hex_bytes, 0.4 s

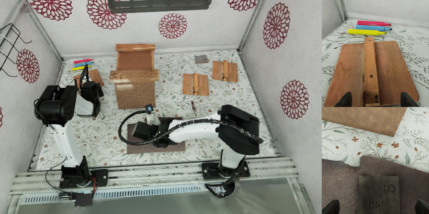R -47 784 387, -16 73 66, 96 -5 28, 85. L -396 810 644, -37 35 86, 92 4 38, 55. Camera 861, -2 85 53, 100 2 0

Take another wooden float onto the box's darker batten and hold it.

7FE7FE8017FD7FC80C11C7F97FE80080980880B684
